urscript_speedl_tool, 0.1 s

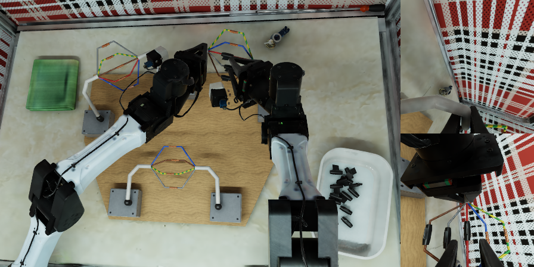R -30 764 370, -60 31 74, 17 -85 50, 25. L -106 788 431, 37 35 86, 11 -94 33, 10. Camera 942, -14 95 26, 99 14 0

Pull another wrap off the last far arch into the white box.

speedl(in_tool([0.002, 0.005, 0.000, 0.00, 0.00, 0.00]), a=5) # right
rq_move(180) # right
speedl(in_tool([0.000, 0.000, 0.000, 0.00, 0.00, 0.00]), a=5) # left
rq_move(255) # left
